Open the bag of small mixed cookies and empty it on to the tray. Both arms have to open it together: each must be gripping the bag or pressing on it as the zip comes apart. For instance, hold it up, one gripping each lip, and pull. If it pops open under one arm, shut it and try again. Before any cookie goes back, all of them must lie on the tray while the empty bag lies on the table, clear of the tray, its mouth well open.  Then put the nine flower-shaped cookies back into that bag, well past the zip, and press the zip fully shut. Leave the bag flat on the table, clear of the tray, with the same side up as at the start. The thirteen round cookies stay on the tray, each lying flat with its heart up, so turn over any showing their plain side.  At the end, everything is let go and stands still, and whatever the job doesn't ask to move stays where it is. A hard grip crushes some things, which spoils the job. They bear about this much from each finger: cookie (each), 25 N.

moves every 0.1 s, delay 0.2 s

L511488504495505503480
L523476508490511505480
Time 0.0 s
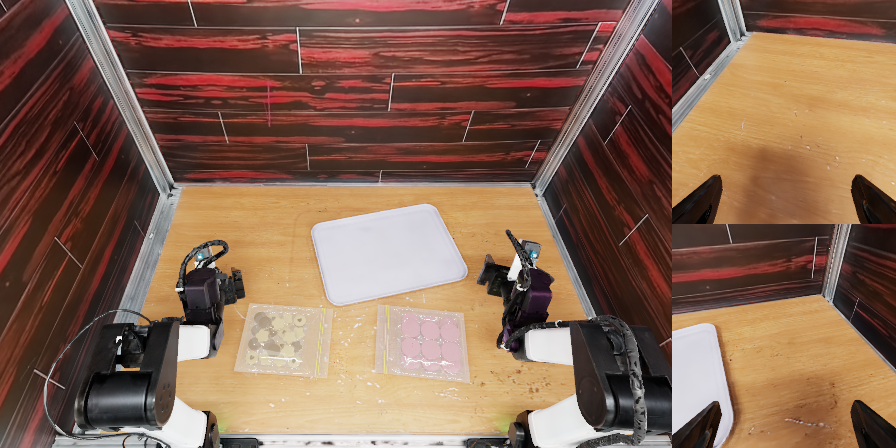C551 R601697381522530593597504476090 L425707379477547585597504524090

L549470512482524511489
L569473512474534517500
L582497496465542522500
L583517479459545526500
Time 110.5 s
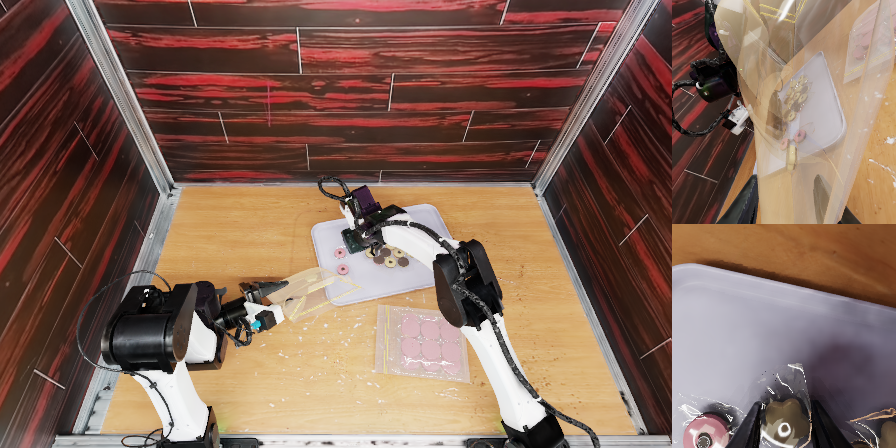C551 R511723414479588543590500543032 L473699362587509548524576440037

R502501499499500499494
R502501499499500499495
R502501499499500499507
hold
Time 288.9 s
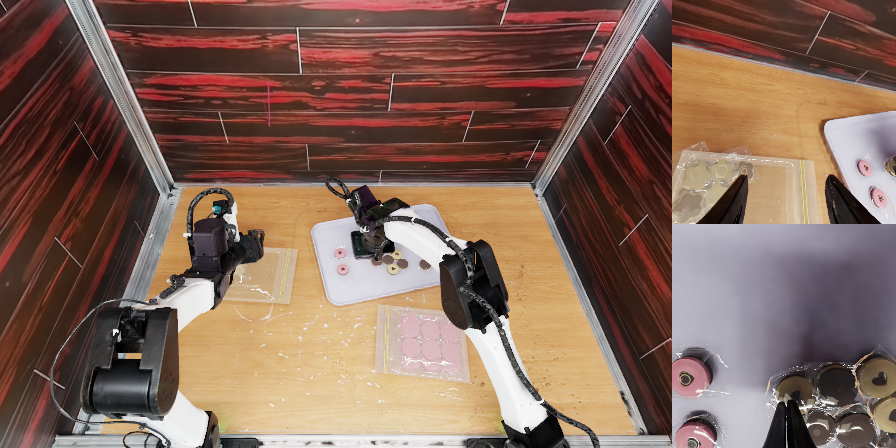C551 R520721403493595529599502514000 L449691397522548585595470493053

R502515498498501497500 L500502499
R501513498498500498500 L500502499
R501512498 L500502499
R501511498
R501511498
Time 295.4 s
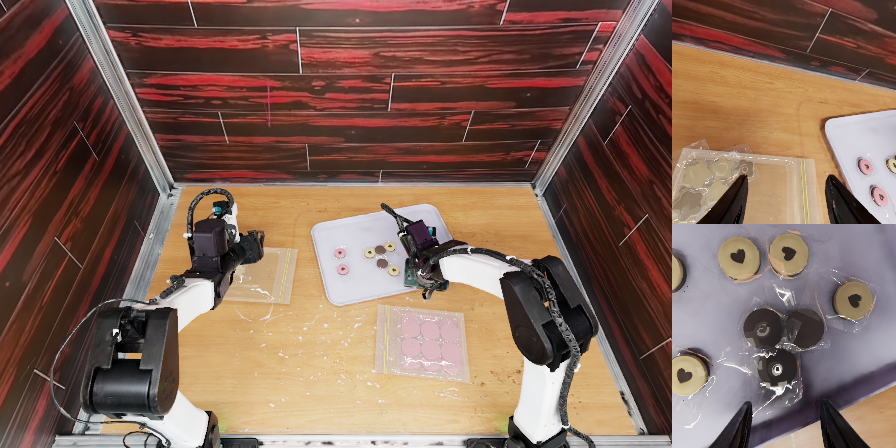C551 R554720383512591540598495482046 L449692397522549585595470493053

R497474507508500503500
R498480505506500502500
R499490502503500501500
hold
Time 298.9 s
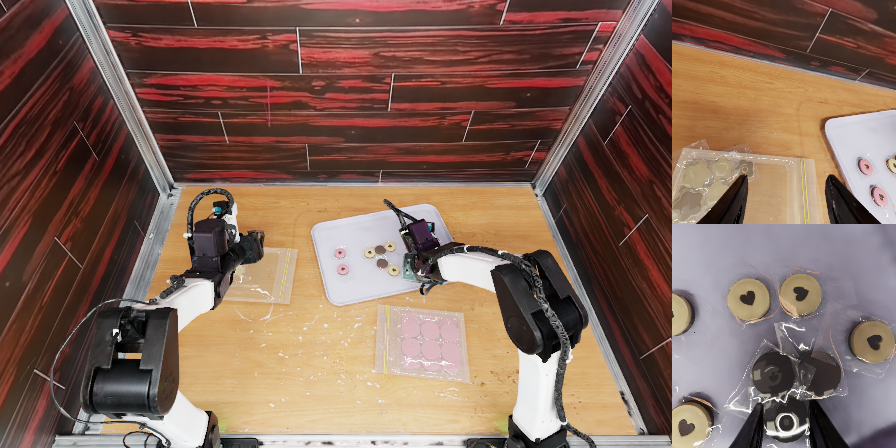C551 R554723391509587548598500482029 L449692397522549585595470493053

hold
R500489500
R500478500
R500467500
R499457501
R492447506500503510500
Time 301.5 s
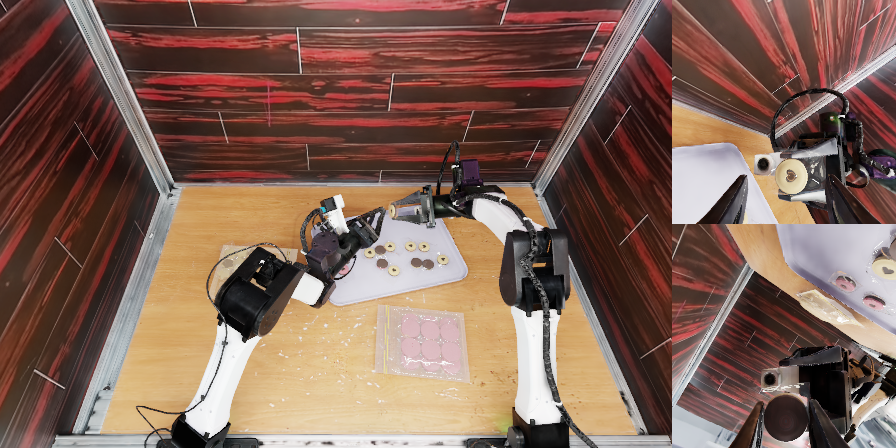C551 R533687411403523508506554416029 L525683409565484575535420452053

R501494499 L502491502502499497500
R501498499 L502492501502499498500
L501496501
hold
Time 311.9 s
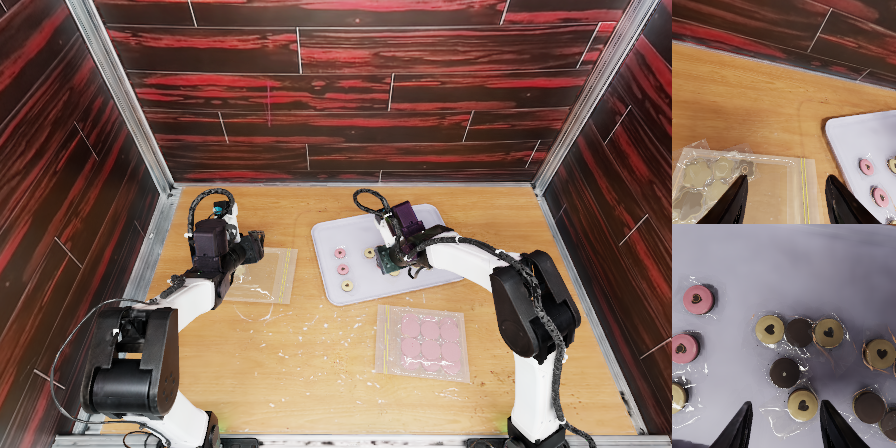C551 R531712394481587545592500539046 L449692397521549585595470493053

R497526505
R498524504
R499524502
R500525500
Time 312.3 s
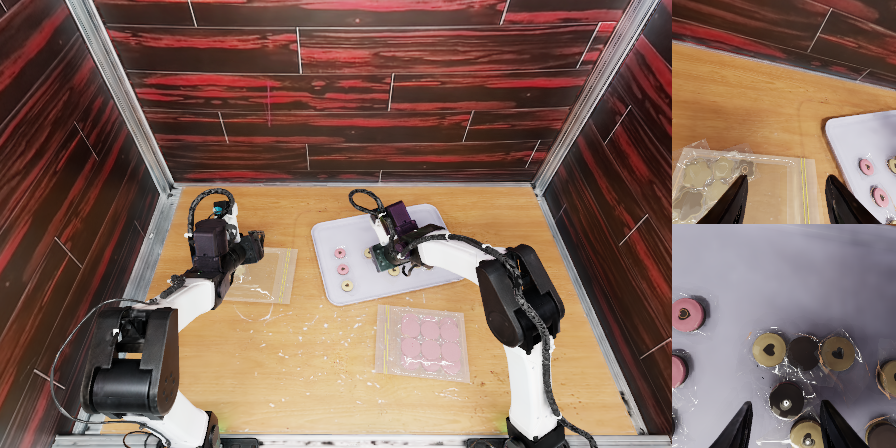C551 R529717398480587546592500539046 L449692397521549585595470493053

R499521499
R499516500
R500514500498500499495
R500514499497500499495
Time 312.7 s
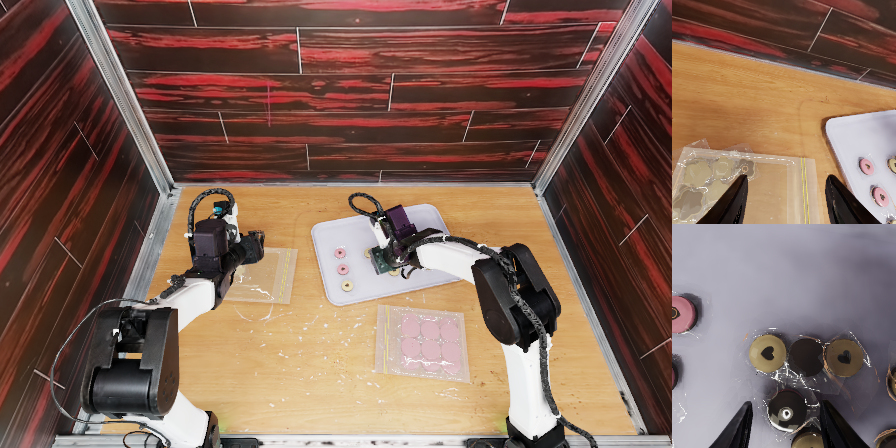C551 R529720398480586546592500539046 L449692397521549584595470493053

R501515499497500499494
R500515499497500499494
R500512499498500499494
R499506500499500499494
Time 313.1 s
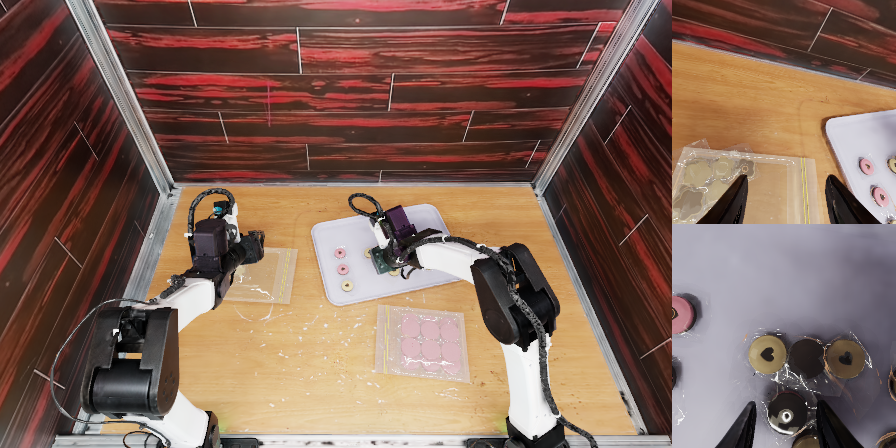C551 R529720398480586546592500539041 L449692397521549584595470493053

R499500501500500500494
R500500501500500500494
R500500501500500500494
R500500501500500500494
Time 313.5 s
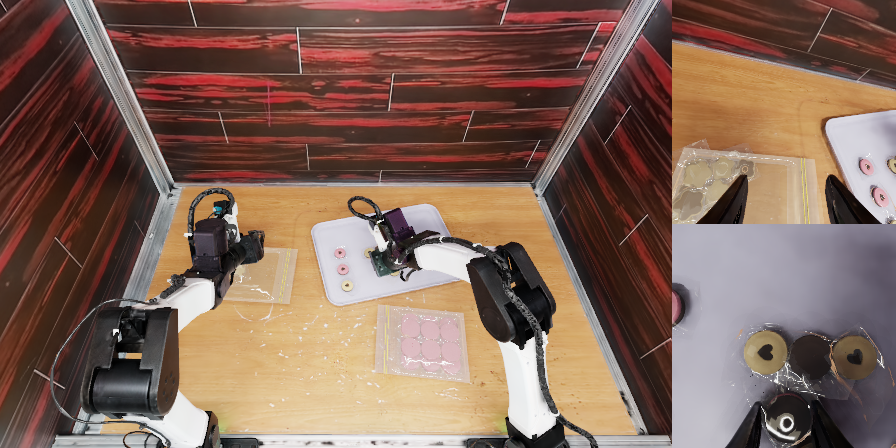C551 R529723397481588544592500539031 L449692397521549584595470493053

R500500501500500500495
R500500501500500500495
R500500500500500500507
hold
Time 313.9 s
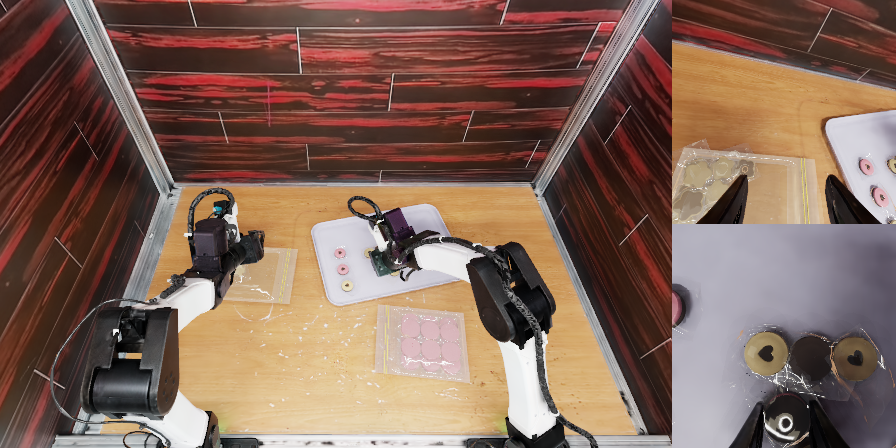C551 R529723398481587544592501539029 L449692397521549585595470493053

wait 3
R500489500
R500477500
R500467500
R500458500
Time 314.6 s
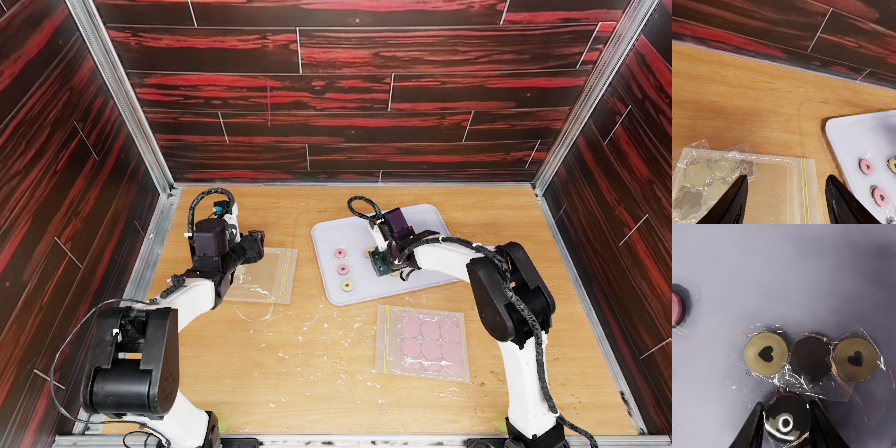C551 R529723398481588544592501539029 L449692397521549585595470493053

R498450501498504507500
R496443502496508514500
R492440508489517528500
R491442510482524540500
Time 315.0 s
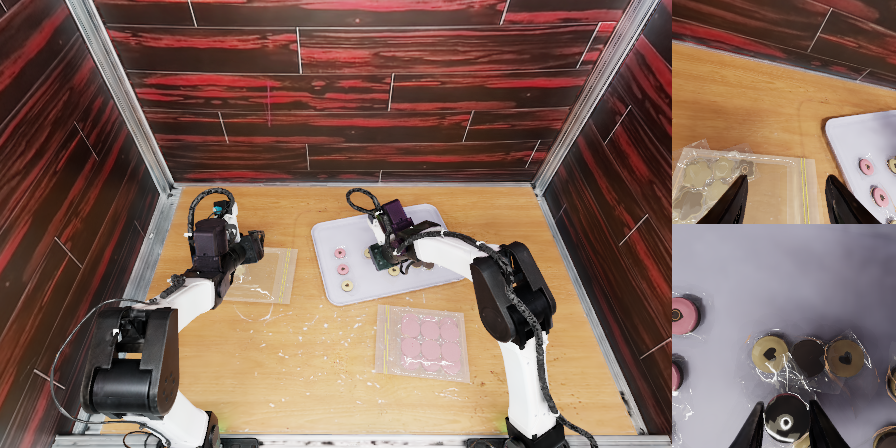C551 R528717398481589541593503538029 L449692397521549585595470493053

R491454510474528547500
R490469506468528550500
R489482503462526551500 L512496510503501496500
R488491501458524551500 L524492520506502493500
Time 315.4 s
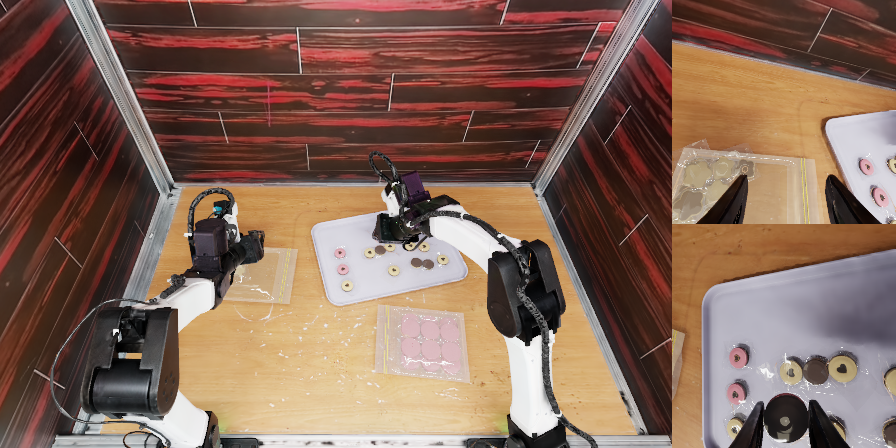C551 R527702405459583538591539513029 L449692397521549585595470493053

R492483502455521550500 L554484537513505484500
R495469504456519550500 L581477549518507476500
R501455506457515549500 L602472546521510469500
R507450504456512548500 L608467540522510463500
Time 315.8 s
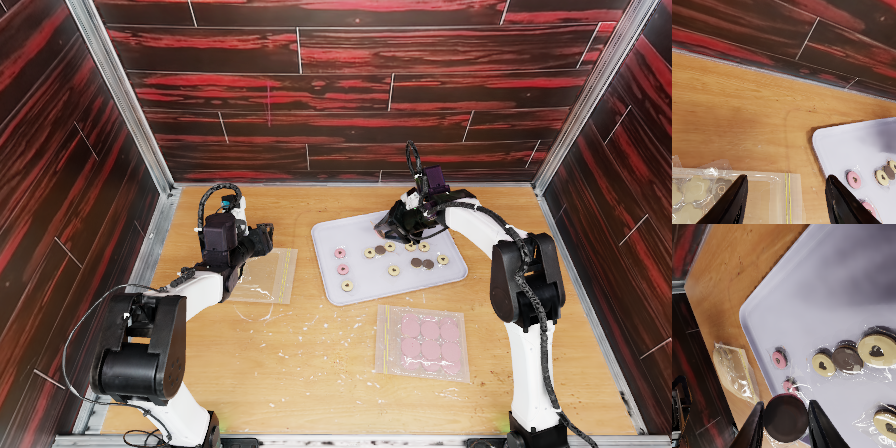C551 R527702408431569523562572468029 L458691404528543586592463489053

R511454501458507543500 L608465522521511459500
R513461498459503539500 L608465510519512456500
R510469495468500531500 L598470493516514457500
R507474494476498524500 L587473484513514459500
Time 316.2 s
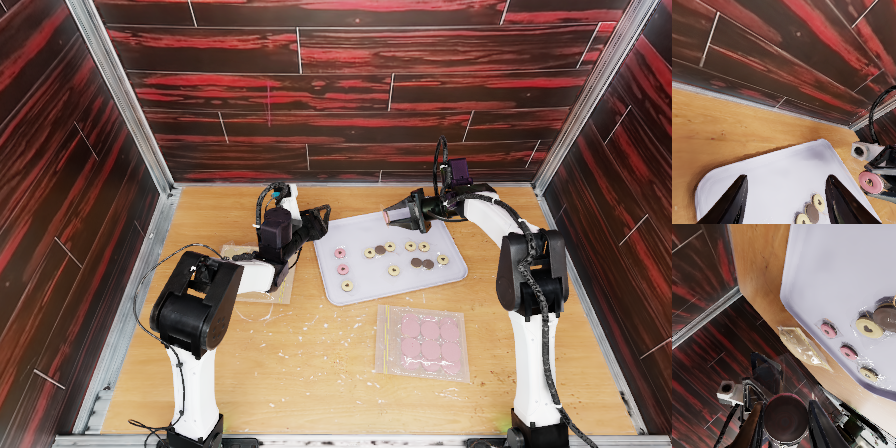C551 R531692412411542515521570431029 L495688415550518585573439470053

R502479493486497516500 L559478481510511467500
R499485494492496510500 L537480484507508474500
R499490495496497507500 L514483490505503483500
R500492496498498505500 L503487496504501490500
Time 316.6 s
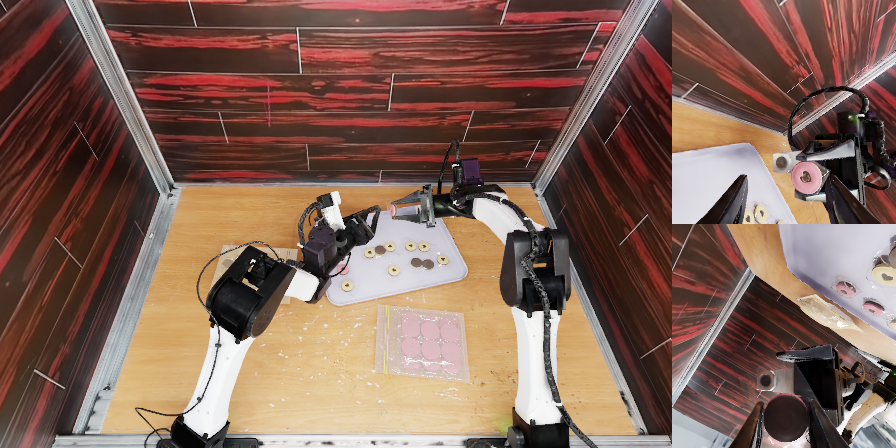C551 R533687412404525509506555417029 L524684410564490576543422454053

R500493496498498504500 L498494498503499494500
R500494495499498503500 L499500499502499497500
R501495496 L499503499
R501497497 L499506500
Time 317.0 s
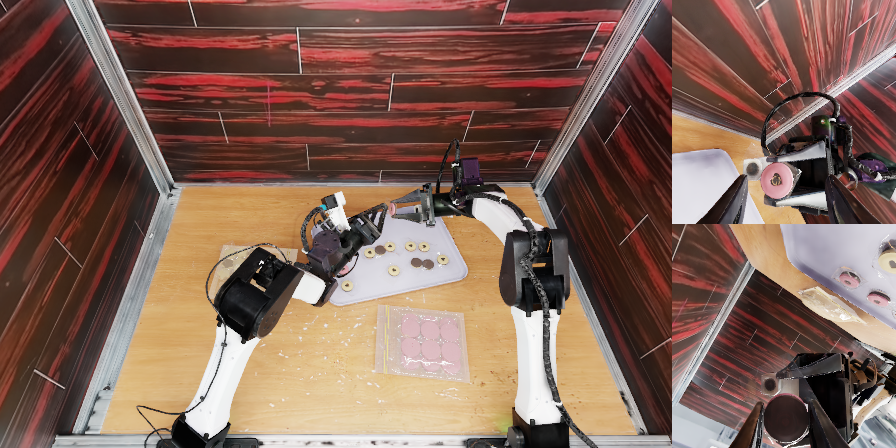C551 R533686411403522508506554416029 L526679408564481574533420450053

R501498498 L499506500
R501498499 L500504500
hold
hold
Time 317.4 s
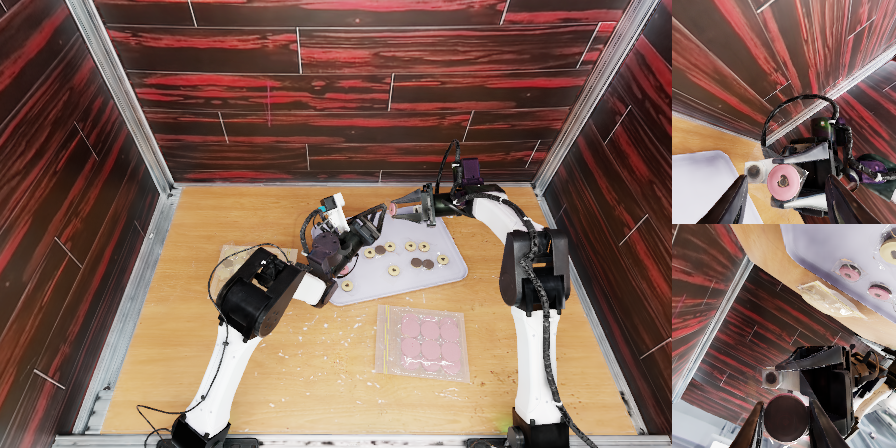C551 R533685411402521506506553415029 L526680408563480575533420450053

hold
hold
hold
L507503502
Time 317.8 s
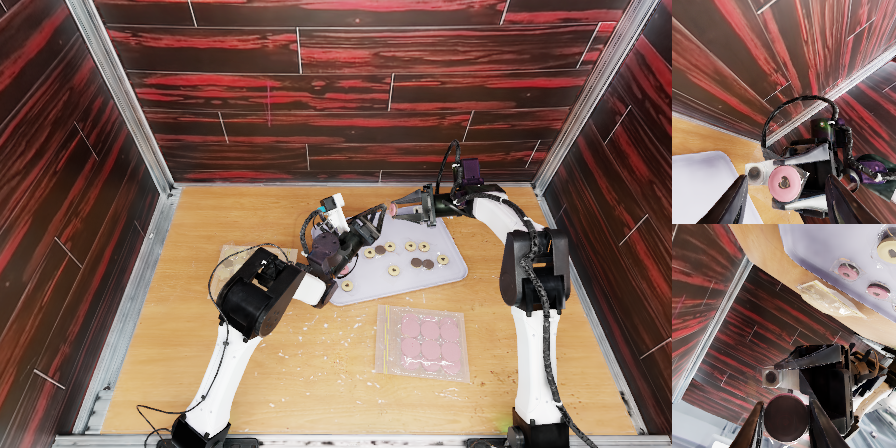C551 R533685410402521506506552415029 L526680409563479575533420450053

L514505504
L520506506
L524508504
L522509502
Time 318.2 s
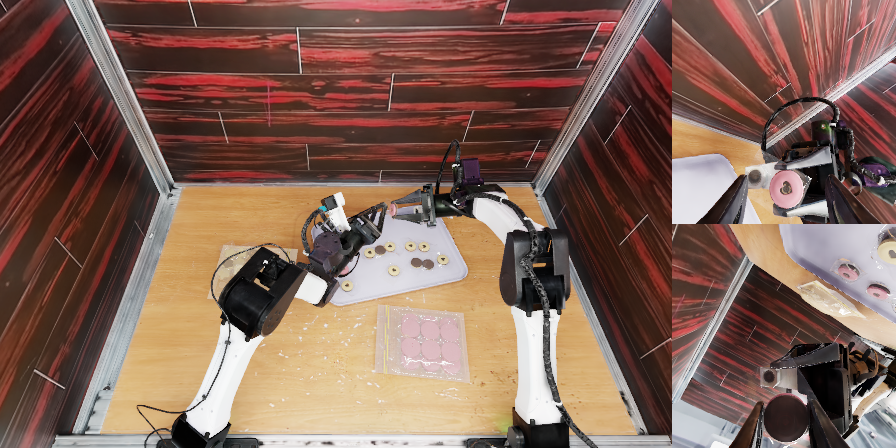C551 R533685410402521506506553415029 L527680410562478575532420449053

L517509502497501502500
L510509502497500503500
L507507502498500503500
L505507501498500502495
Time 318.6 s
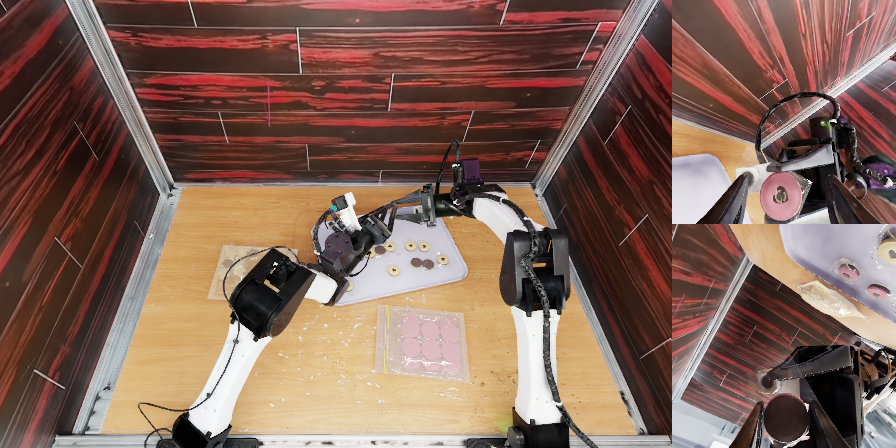C551 R533685410402521506506553415029 L533681411563477574531420449053

L505507500498500502495
L505507499498500503494
L505506499498500502494
L505505499499501502494
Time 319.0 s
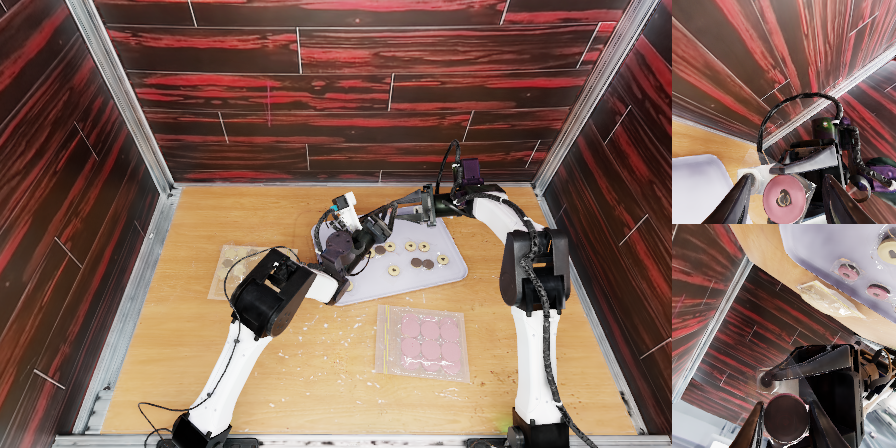C551 R533685410402521506506553415029 L533682411562477575532420449048

L503503500499500502494
L501502500500500501494
L500501500500500501494
L500499500501500500494
